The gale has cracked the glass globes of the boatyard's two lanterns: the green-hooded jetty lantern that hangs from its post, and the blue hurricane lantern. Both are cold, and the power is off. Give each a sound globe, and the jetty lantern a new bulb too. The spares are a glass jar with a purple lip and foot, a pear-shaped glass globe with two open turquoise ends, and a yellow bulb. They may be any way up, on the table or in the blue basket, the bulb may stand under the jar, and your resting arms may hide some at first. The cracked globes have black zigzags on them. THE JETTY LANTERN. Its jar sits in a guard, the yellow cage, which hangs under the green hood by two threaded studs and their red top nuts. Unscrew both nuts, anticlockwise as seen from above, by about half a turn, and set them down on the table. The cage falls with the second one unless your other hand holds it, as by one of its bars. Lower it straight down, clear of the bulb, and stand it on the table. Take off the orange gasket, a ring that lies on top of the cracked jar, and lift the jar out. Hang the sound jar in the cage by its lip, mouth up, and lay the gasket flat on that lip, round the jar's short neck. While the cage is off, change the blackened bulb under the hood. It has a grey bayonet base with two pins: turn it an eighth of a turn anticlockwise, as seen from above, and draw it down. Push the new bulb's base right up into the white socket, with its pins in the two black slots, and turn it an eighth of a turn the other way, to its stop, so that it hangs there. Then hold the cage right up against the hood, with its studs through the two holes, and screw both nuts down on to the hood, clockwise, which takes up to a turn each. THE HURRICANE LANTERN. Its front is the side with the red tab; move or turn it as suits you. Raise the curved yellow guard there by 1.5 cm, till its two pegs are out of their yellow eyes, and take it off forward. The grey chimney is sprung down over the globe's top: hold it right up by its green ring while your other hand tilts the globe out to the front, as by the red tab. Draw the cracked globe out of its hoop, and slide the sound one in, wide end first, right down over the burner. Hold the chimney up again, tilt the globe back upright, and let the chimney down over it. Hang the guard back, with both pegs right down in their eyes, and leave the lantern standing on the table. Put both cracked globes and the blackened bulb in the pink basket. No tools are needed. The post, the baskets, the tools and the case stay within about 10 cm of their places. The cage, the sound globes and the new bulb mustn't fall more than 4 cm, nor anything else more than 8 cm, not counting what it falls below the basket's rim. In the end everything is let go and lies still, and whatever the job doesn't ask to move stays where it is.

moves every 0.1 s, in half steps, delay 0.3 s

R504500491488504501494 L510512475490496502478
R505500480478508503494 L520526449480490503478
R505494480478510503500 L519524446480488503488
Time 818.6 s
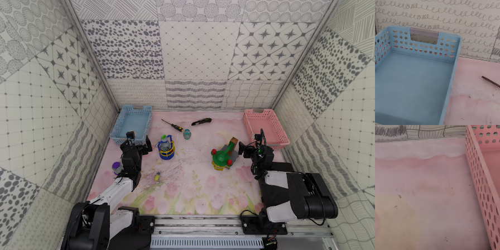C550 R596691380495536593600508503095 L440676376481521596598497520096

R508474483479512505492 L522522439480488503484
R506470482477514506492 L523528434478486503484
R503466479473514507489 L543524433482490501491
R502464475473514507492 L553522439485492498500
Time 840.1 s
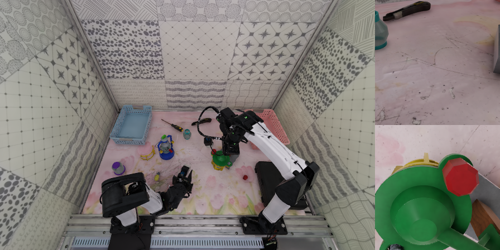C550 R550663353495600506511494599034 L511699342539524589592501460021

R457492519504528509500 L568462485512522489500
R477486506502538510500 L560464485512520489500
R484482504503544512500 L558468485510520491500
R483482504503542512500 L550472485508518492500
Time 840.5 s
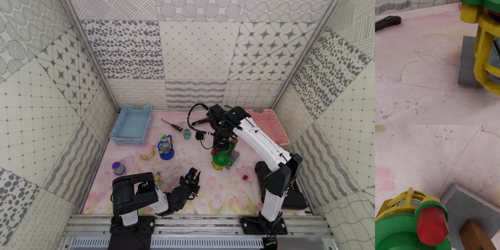C550 R542664358495600506519495598034 L522697340549519585587502450021

R483484504504536509500 L544474487508516492500
R483484506504530509500 L540476488506514492500
R483484506504526509500 L537478491506514492500
R481484507506522509500 L535478491506514492500
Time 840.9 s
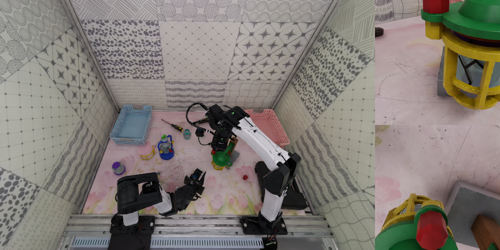C550 R542664358494600506539497592034 L528695338554515583583503445021

R481486507506522509500 L533478492504512493500
R481486507506520509500 L532480490504512493500
R481486507506514509500 L529478491504510493500
R481486507503554512500 L523484492502510493500
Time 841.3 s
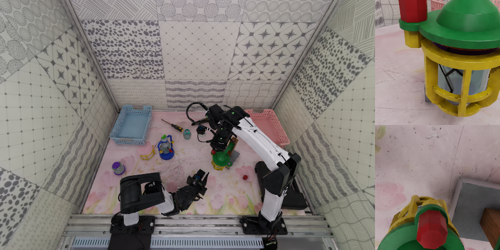C550 R542664358494600506550498586034 L531694338557514581581504442021

R481486507500596516500 L517484496502508493500
R481486507497630521500 L516484496502506493500
R481486507495646522500 L514484497502506493500
R481486507494656524500 L514484497502506493500
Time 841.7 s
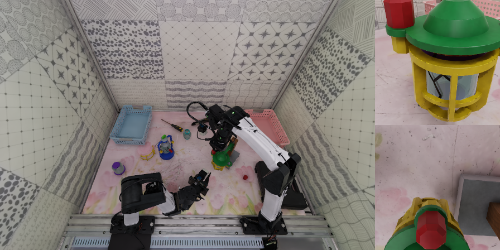C550 R543664358493600506568500573034 L533693337559513580580504440021

R482486509494660524500 L512486497502506493500
R482486509494662524500 L508490498
R482486509494664524500 L504496501
R482486509494664524500
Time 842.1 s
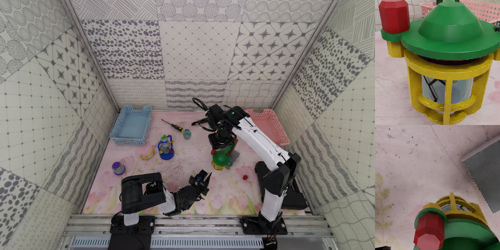C550 R544664358492599507599507510034 L535692337561511579579502439021

R482486509494664526500
R481486507494664526500
R482486509494666524500
R482486509499620519500
